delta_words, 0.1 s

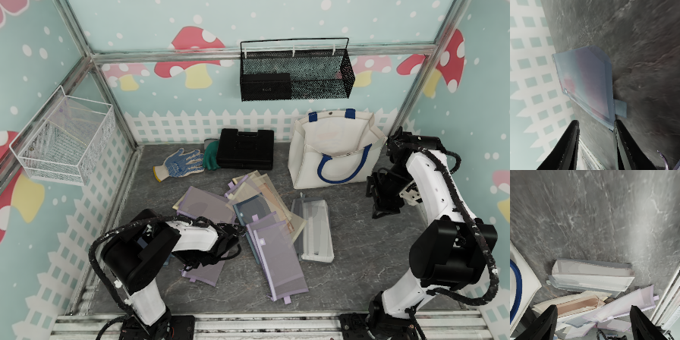R 339 690 439, -15 99 2, -4 1 -100, 68. L -267 840 372, -76 56 32, 52 83 -21, 30. Camera 886, -1 77 64, 100 1 0

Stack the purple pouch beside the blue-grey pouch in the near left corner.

R right 0 open 1 L right 5 up 7 away 20 tipaway 2 cw 8 tipleft 1 open 1
